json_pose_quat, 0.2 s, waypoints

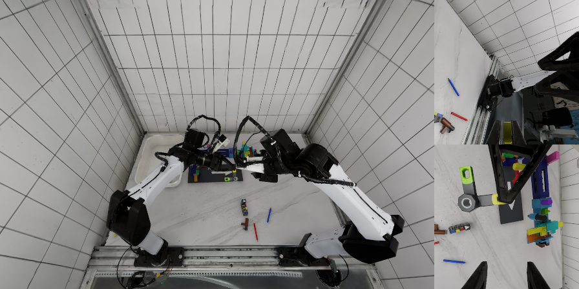R 234 -78 343, 44 37 -82, 89 -8 44, 36. L 258 0 307, -21 -95 -24, -47 -12 87, 6. Camera -120 61 893, 65 0 -76, 0 -100 0
{"right": {"position": [0.234, -0.078, 0.343], "rotation": [0.028, 0.672, 0.676, 0.300], "gripper": 0.036}, "left": {"position": [0.258, 0.000, 0.307], "rotation": [0.611, 0.744, -0.261, 0.070], "gripper": 0.006}}

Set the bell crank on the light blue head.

{"right": {"position": [0.203, -0.053, 0.349], "rotation": [0.030, 0.539, 0.798, 0.269], "gripper": 0.037}, "left": {"position": [0.256, 0.000, 0.308], "rotation": [0.611, 0.742, -0.265, 0.072], "gripper": 0.000}}
